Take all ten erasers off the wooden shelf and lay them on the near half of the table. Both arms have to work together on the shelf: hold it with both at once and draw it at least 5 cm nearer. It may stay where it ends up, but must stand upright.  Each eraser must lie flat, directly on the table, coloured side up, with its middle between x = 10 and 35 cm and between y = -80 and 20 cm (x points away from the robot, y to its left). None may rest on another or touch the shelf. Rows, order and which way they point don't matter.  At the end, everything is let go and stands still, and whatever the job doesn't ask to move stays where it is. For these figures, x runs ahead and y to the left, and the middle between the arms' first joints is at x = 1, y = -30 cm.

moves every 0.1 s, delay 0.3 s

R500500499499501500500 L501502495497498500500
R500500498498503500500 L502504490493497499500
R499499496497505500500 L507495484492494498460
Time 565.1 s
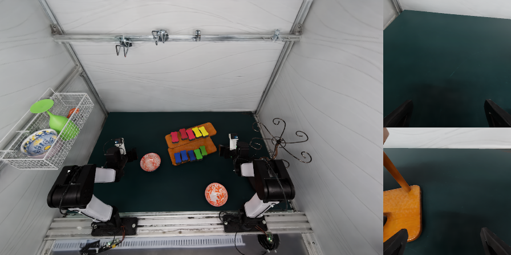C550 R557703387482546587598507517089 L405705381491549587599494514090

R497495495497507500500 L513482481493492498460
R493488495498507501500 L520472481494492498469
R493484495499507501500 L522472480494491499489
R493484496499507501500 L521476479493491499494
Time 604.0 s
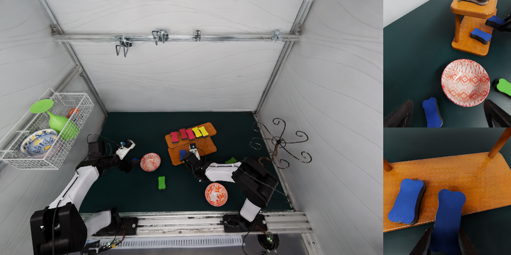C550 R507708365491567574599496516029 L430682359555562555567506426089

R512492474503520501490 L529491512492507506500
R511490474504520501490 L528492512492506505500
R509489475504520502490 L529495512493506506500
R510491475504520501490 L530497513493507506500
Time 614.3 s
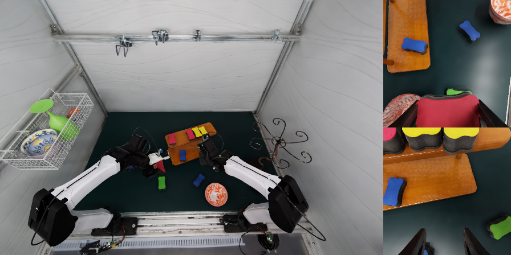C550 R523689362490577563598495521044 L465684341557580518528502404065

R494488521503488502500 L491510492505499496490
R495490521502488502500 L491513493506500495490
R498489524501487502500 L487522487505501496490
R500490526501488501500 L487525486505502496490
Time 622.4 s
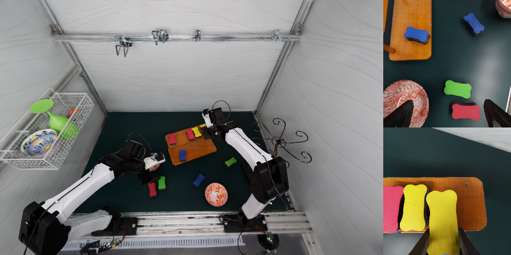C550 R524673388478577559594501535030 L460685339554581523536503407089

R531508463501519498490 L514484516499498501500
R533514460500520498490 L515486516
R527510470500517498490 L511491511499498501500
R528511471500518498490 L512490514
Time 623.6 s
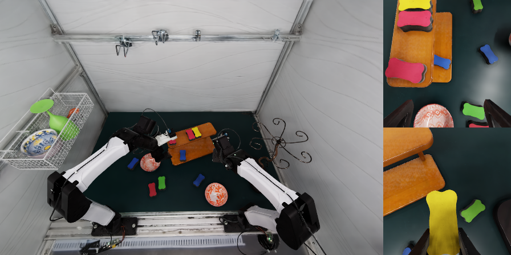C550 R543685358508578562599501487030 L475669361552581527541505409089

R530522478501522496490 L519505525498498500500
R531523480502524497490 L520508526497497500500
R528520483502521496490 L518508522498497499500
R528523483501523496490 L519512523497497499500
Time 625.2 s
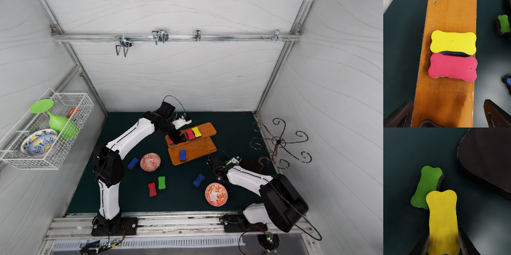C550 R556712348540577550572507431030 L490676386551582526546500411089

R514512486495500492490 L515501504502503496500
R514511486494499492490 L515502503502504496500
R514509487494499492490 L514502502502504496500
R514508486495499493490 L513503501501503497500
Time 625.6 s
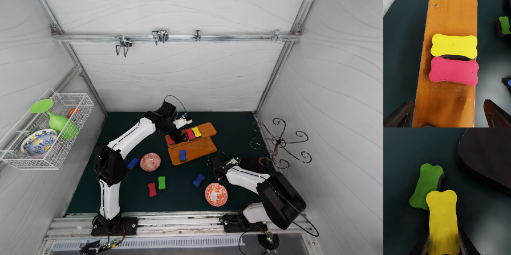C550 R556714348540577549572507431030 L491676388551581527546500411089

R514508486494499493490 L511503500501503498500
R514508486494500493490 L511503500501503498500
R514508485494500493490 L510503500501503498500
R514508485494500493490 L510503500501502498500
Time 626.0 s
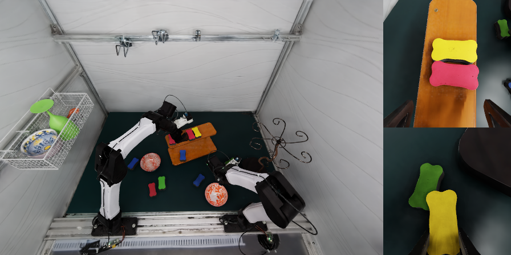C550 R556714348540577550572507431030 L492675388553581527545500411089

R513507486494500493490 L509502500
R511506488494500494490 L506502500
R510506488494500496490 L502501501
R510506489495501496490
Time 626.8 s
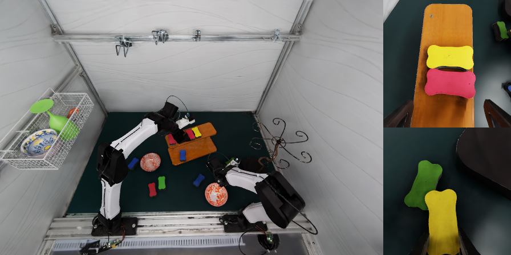C550 R558716346543576549574501432030 L495676388555579527543501410089

R489492514507500505490
R489492514507500505490
R489492514507500505490
R491493512506500504490
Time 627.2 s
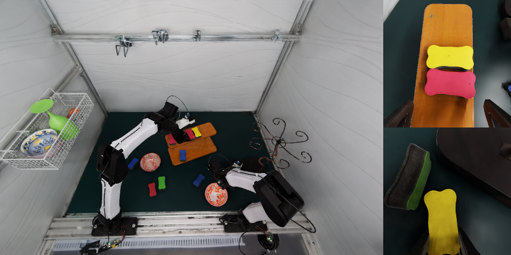C550 R562718341547577542573492432030 L495676388555579527543501410089

R494495509505500503490
R496497505503500502490
R498498503
R499498501
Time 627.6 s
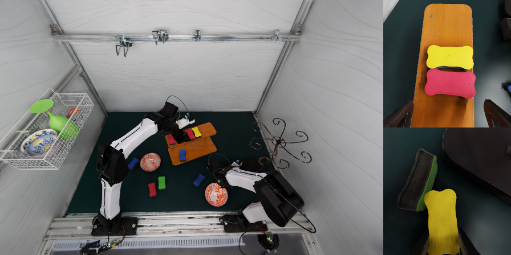C550 R560717344545577545573497432030 L495676388555579527543501410089

R500499501
hold
hold
hold
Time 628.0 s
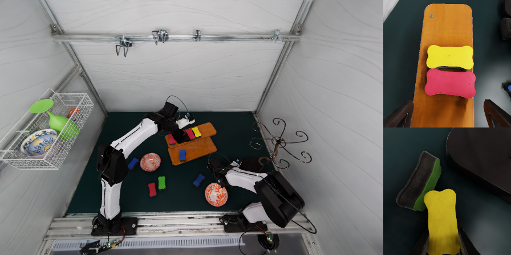C550 R559716345544577546573499432030 L495676388555579527543501410089

R503498499499499499490
R505497498498498499490
R507495499498497498490
R509494500496497497490
R507496501496497497490
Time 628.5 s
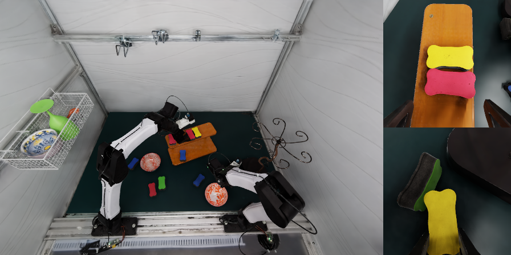C550 R559716345544577547573500432030 L495676388555579527543501410089

R503496503496498497490
R500496505496498498490
R499497506496499498490
R501501503496499497490
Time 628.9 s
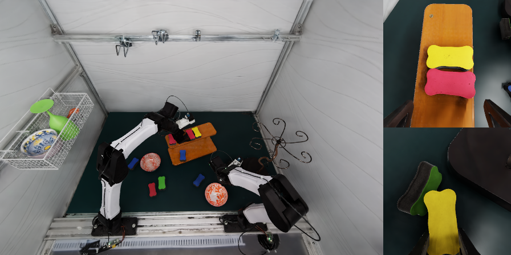C550 R560713346544577547574499433030 L495676388555579527543501410089

R501504500495499497490
R502504500495499497490
R502503500495499497490
R501502502497500498490
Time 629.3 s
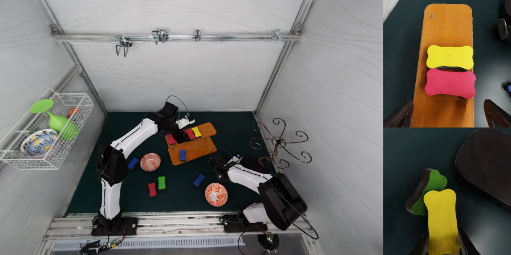C550 R559711349543577548574500433030 L495676388555579527543501410089

R501502502499502499490
R502503501
R503503500
R503504499
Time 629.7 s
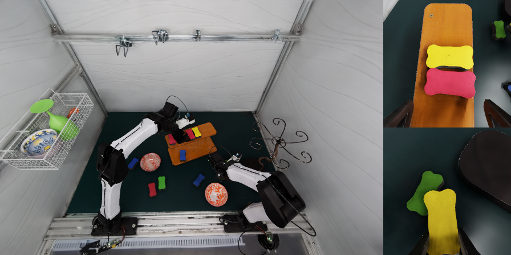C550 R558711351543577548574500433030 L495676388555579526543500410089

R503504499
R503504498
R503503498
R503502499
R503501499
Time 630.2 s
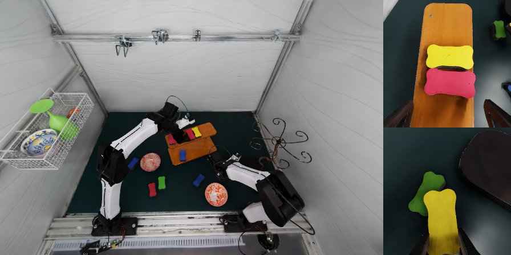C550 R558711351543577547574500433030 L495676388555580526543500410089

R502501499
hold
hold
hold
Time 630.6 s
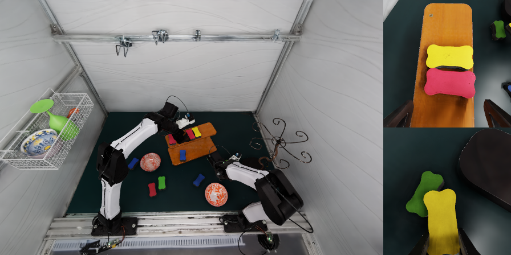C550 R559711351544577547573499432030 L495676388555580526543500410089

hold
R502501493497500501490
R504502486495499502490
R504504479493499504490
R503505476493499506490
R502507477492499506490
R502511479493499505490
R502512482494499505490
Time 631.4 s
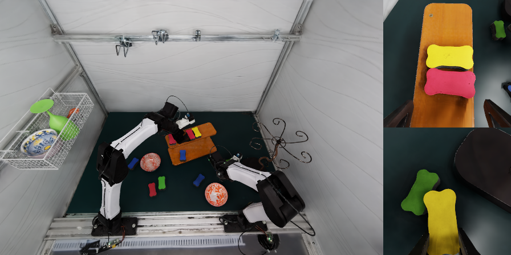C550 R560711348543579544573499432030 L495676388555580526543500410089

R502511484496499504490
R499510491498499504490
R497511495499499504490
R497511496500499504490
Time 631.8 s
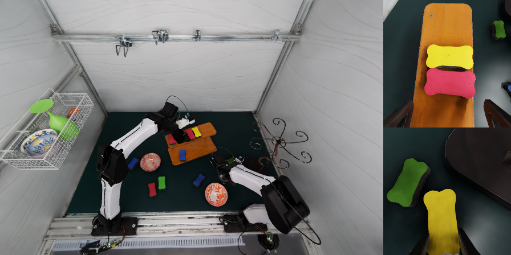C550 R561713344541582540573497432030 L495676388555580526543500410089

R499511498501499502490
R501509500502500500490
R501507501
R501506500
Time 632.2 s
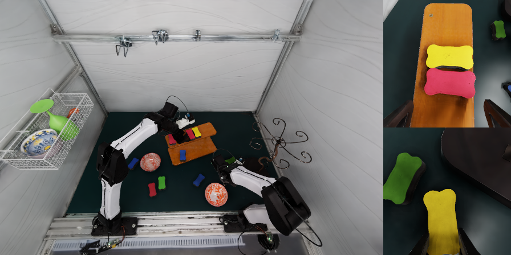C550 R561715343540583540573498432030 L495676388555580526543500410089

R501504499
R502504498
R502504498
R502504498
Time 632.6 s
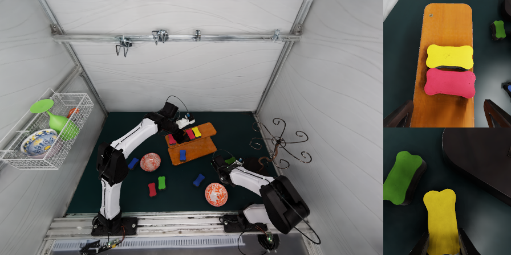C550 R561715343539582541573499432030 L495676388555580526543500410089

R502503498
hold
hold
hold
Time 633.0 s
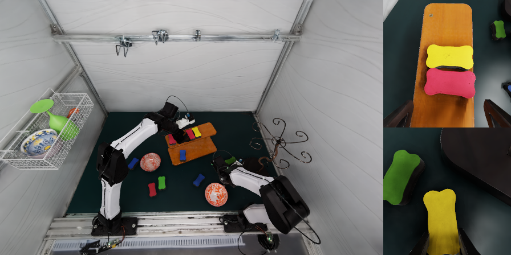C550 R561716343540582541573499432030 L495676388555580526543500410089

hold
hold
hold
R500500499499499500524 L504502501
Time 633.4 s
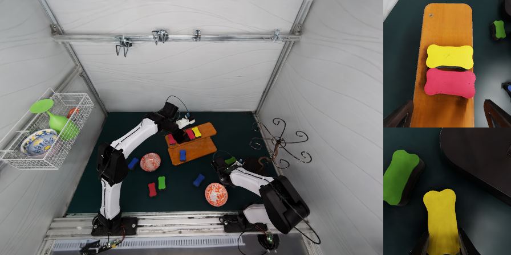C550 R561716343540582541573499432030 L495676388555580526543500410089

R500499499499499500524 L507503501500499499500
R500499499499500500517 L511505504
R501499498 L515506506
R502494494497500499500 L517505508500499499500
R503489491496501498500 L517504509
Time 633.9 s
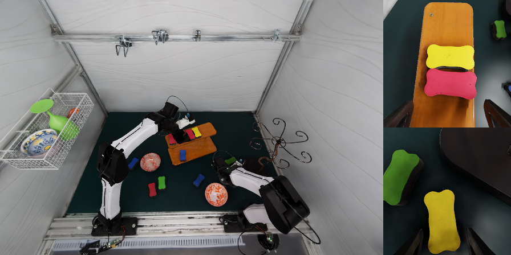C550 R561716343540582541573499432053 L495677388554580526544500410089

R501483491497501499500 L513502508
R499480495 L509501505501498499500
R498480498 L506501503
R497484498 L505500502
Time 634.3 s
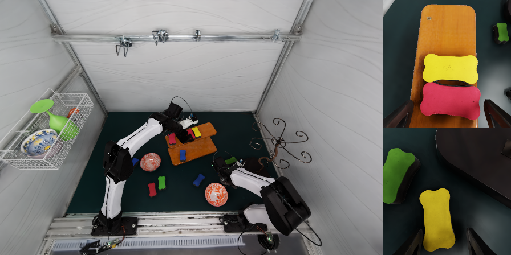C550 R562715341541582539573496432053 L500680391554580526544499410089

R496487500501500501500 L505500502
R495487502 L506501502501500499500
R494487505503500502500 L506501501
R492486507503499502500 L506501501501502499500
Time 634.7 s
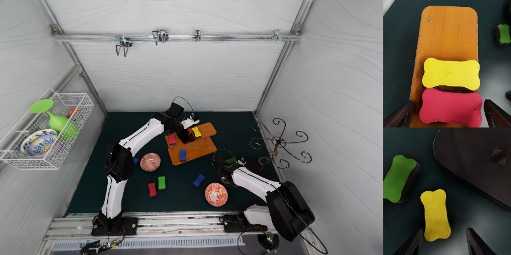C550 R562711340541583538573496431053 L501680391554580526545499411089

R493488506503499502500 L506500501
R494490505503500502500 L505499501
R495492503 L504498500
R496493503 L504498500
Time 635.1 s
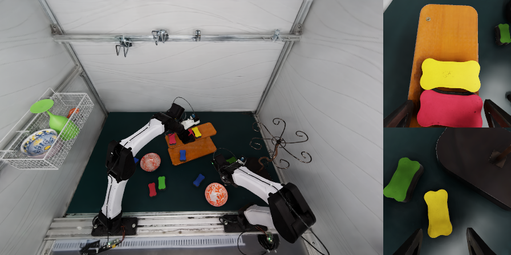C550 R561709341540582540573497432053 L501681391554580526544499410089

R496493503 L504498500
R496493503 L504498500
R497494503 L504498500
R498496502 L503499500
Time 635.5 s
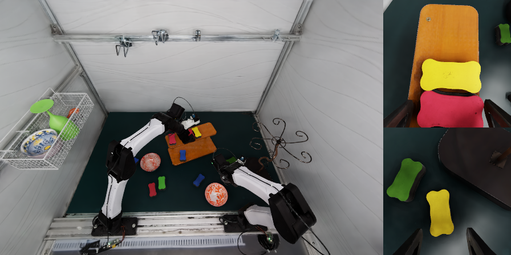C550 R561708341540582541573498432053 L502681391554580526544499410089

hold
hold
hold
hold
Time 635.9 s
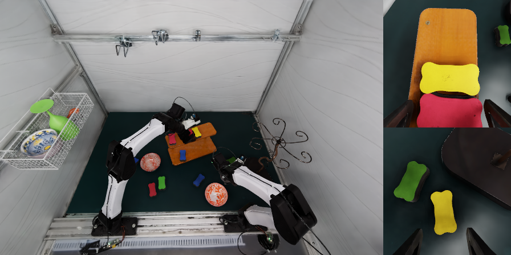C550 R560707342539582542573500431053 L502681391555579526543500410089

hold
hold
hold
hold
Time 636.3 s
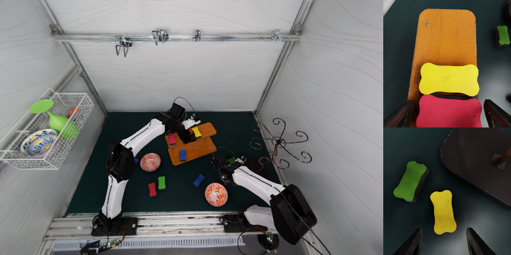C550 R560707342539582541573500431053 L503681391555579526543499410089

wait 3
R498499501500499499500 L500500500500500500463
R497498503500498499500 L499500500500500500463
R494496505501496498500 L499500500500500500481
R492495506501495498500 L499500500500500500487
R487493509502493497500 L497497496499500501487
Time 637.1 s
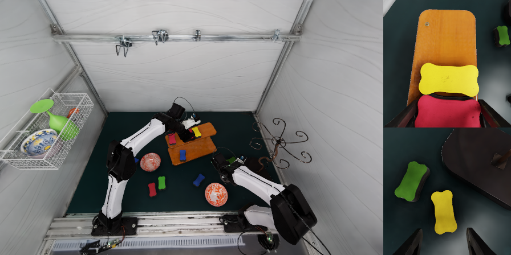C550 R559706342539582543573501432053 L503681391555579526543500410066

R484491512503491496500 L494493492497500502487
R479489515504489495500 L493481489497500503490
R476487518506487494500 L492470487497500502490
R470486521507486495500 L488468485
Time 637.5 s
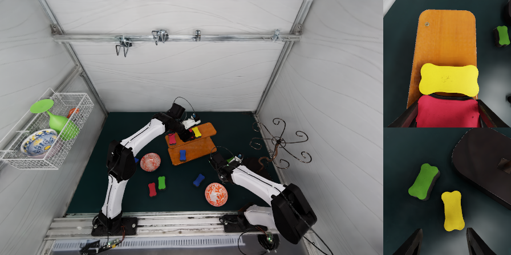C550 R555703345537580547577502437053 L502680391555580526543499410066

R467486523508486496500 L483474482498499502490
R468489521508487497500 L472480474498499503490
R470491518508488497500 L463474469
R476494514506490497500 L464471471
